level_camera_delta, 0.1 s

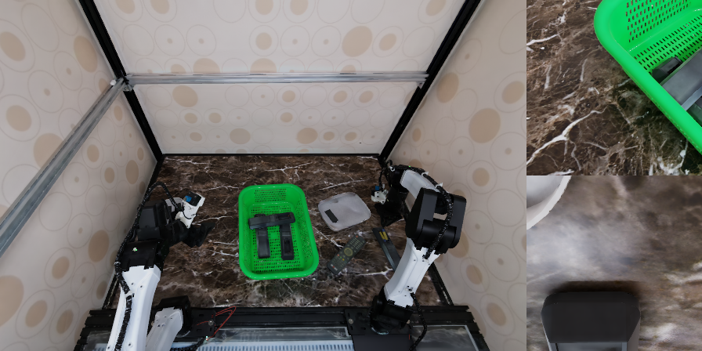R 482 824 458, 4 98 -19, 98 -1 18, 12. L -185 658 374, 45 57 68, 83 0 -55, 72. Camera 881, 1 76 65, 100 -1 0

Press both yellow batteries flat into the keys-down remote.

R500511490491501500493 L500500500500500500501
